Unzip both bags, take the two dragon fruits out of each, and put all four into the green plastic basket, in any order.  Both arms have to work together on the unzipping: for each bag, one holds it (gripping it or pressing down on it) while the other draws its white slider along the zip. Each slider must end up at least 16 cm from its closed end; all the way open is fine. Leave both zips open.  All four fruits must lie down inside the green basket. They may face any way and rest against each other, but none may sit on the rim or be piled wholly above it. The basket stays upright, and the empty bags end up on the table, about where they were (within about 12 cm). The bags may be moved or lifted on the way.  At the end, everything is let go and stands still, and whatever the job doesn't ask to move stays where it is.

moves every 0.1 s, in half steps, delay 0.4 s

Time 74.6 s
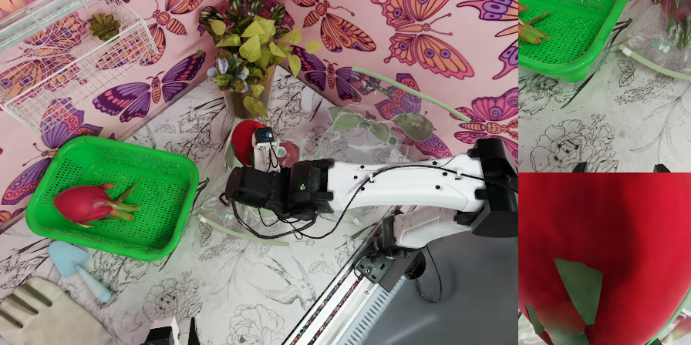C567 R493649314469575558595520525014 L465638237488555582599499515036

R384454496517466510490
R384456496517466510490
R384458494515468510490
R386460495515468510490
R386462495515468510490
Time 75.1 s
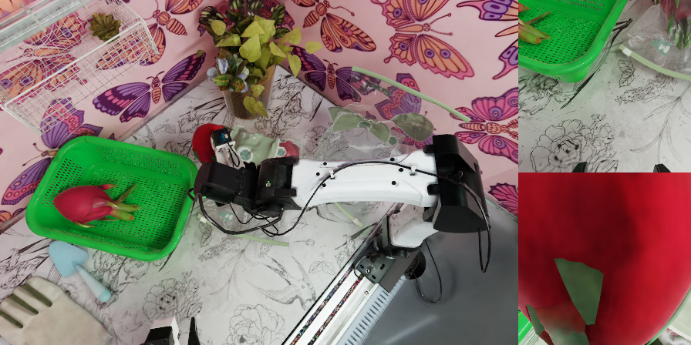C567 R475650313459575552587516546014 L465638237488555582599499515036

R388464495515468510490
R390468497515468510490
R390470497515470510490
R392472499515470510490
R392472499513472507490
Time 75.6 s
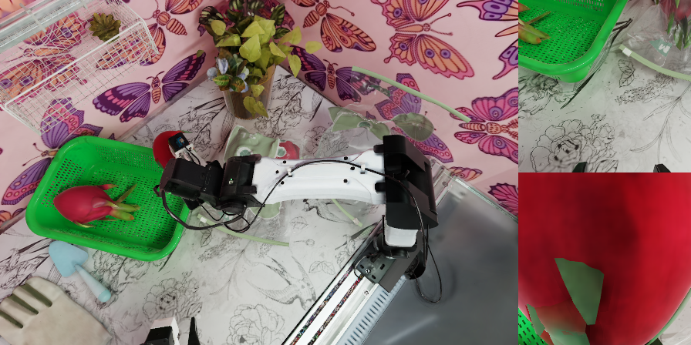C567 R456652311452576543576511564014 L465638237488555582599499515036

R402474498513472507490
R416474498514476505490
R434476499512480505490
R454470501511488507490
R460470502509490507490
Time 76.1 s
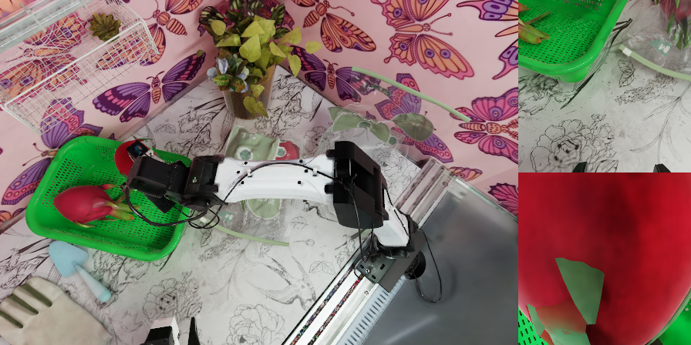C567 R437656310444576534561509579014 L465638237488555582599499515036

R461468504509492507490
R455466506509494509490
R463468506509496509490
R469472507509496509490
R469470507509498509490
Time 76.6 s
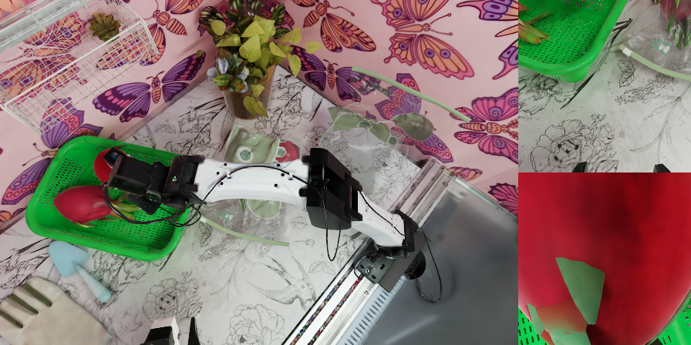C567 R428658308442577528550506586014 L465638237488555582599499515036

R467468509509498509490
R465466509509498511490
R475466510509500509490
R483466508507502509490
R485466511507502511490
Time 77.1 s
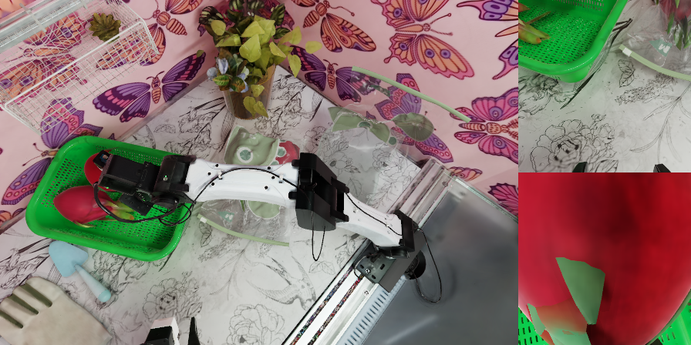C567 R423659307442577525545505589014 L465638237488555582599499515036

R485464511507504511490
R483464510509504513490
R485462513509504513490
R485466513509504513490
R487468511507504511490
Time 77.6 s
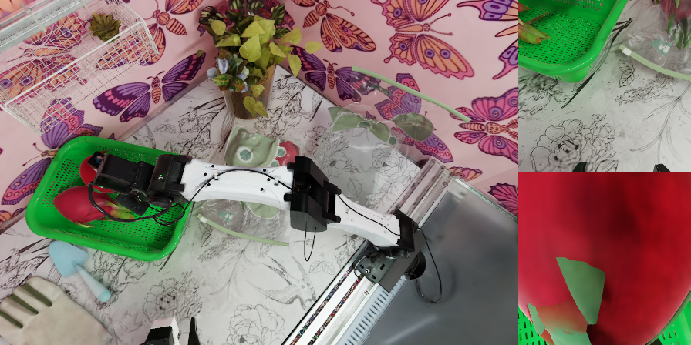C567 R421660307442578524543505590014 L465638237488555582599499515036

R489472507505504509490
R494476503503502506490
R496486502
hold
hold
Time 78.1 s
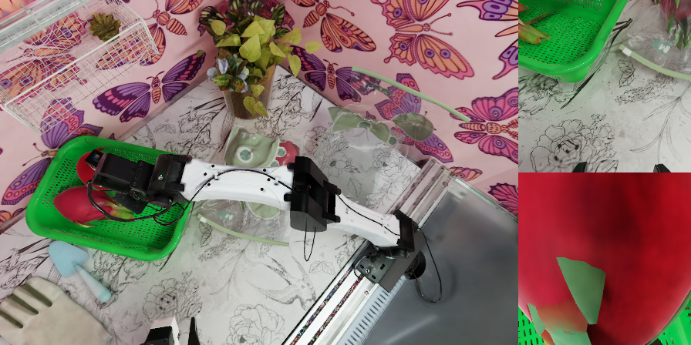C567 R420657308440575526544504590014 L465638237488555582599499515036

hold
R502526498498502496490
R502552498497502492490
R502578498497504488490
R502604498496504481490
R504624498494506477490
R504626498494506477490
R508606497494506481490
